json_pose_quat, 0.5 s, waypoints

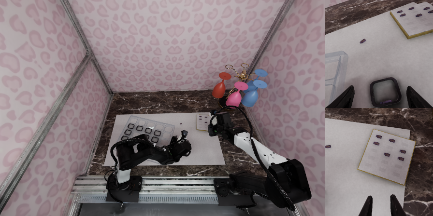R 315 -222 108, 57 12 -81, 21 -98 0, 27. L 264 -36 38, 80 -27 -54, -39 -92 -11, 75. Camera -117 36 887, 60 6 -79, 4 -100 -5
{"right": {"position": [0.315, -0.222, 0.108], "rotation": [0.032, -0.946, -0.103, -0.305], "gripper": 0.027}, "left": {"position": [0.264, -0.036, 0.038], "rotation": [0.049, 0.854, -0.200, 0.478], "gripper": 0.075}}

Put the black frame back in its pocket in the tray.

{"right": {"position": [0.315, -0.221, 0.108], "gripper": 0.030}, "left": {"position": [0.262, -0.043, 0.046], "rotation": [0.088, 0.818, -0.431, 0.371], "gripper": 0.076}}
